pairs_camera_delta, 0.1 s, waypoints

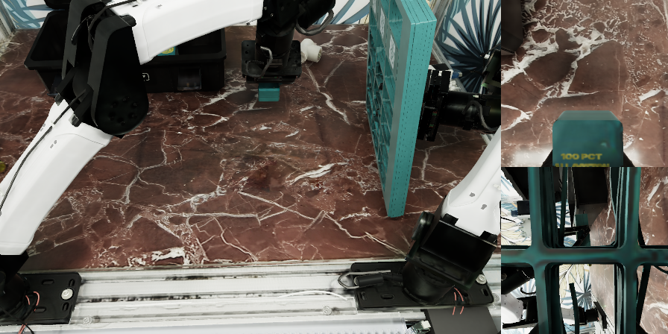R 233 -114 638, -91 -20 37, 14 69 71, 50. L 34 -165 717, -2 24 97, 100 -1 2, 38. Camera 563, 1 -62 -78

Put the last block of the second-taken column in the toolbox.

R: position x=+2 y=+15 z=+6 rotation rx=+3.9 ry=+2.4 rz=-8.4 grip=-43 | L: position x=-1 y=+2 z=+2 rotation rx=-0.2 ry=-0.4 rz=+0.3 grip=-12
